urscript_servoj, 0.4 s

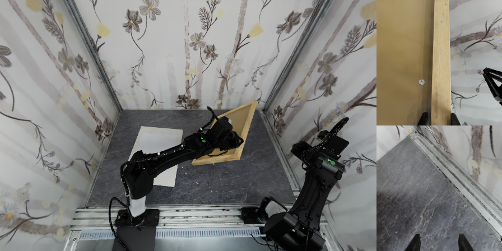R joints -43 53 60 -51 -15 8, 227 -453 267, 69 -27 -67, -58 -76 -29, 33. L joints -57 105 91 -14 11 -61, 267 -183 273, 30 -84 -46, -26 -53 81, 20. Camera -137 74 880, 64 -2 -77, -2 -100 1
servoj([-0.7517, 0.9218, 1.0453, -0.8861, -0.2685, 0.1323]) # right
rq_move(164) # right
servoj([-1.0020, 1.8259, 1.5863, -0.2361, 0.1937, -1.0616]) # left
rq_move(201) # left

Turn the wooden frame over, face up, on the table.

servoj([-0.7694, 0.8973, 1.0793, -0.8937, -0.2480, 0.1259]) # right
rq_move(166) # right
servoj([-1.1994, 2.1274, 1.8320, -0.3820, -0.1674, -0.8672]) # left
rq_move(255) # left
